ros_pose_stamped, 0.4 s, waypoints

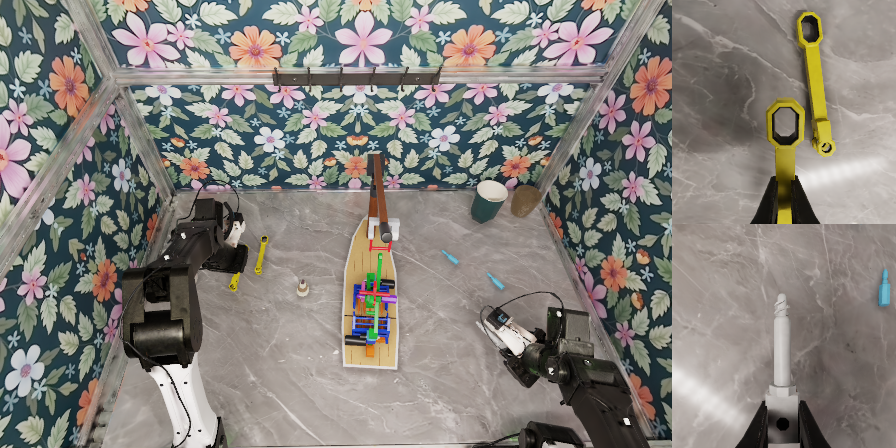R 205 -302 78, 51 14 -85, 61 -76 24, 21. L 445 316 54, 33 -15 -93, -19 -98 9, 11. Camera -107 72 900, 63 -1 -78, -1 -100 0
right_pose: {position: {x: 0.2048, y: -0.3018, z: 0.0780}, orientation: {x: 0.897, y: 0.346, z: 0.273, w: 0.027}}
right_gripper: {position: 0.0209}
left_pose: {position: {x: 0.4447, y: 0.3160, z: 0.0543}, orientation: {x: 0.979, y: -0.087, z: 0.172, w: 0.062}}
left_gripper: {position: 0.0111}

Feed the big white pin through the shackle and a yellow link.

right_pose: {position: {x: 0.2429, y: -0.2859, z: 0.1302}, orientation: {x: 0.799, y: 0.457, z: 0.366, w: 0.136}}
right_gripper: {position: 0.0102}
left_pose: {position: {x: 0.4749, y: 0.2489, z: 0.1140}, orientation: {x: 0.907, y: -0.142, z: 0.360, w: 0.168}}
left_gripper: {position: 0.0000}
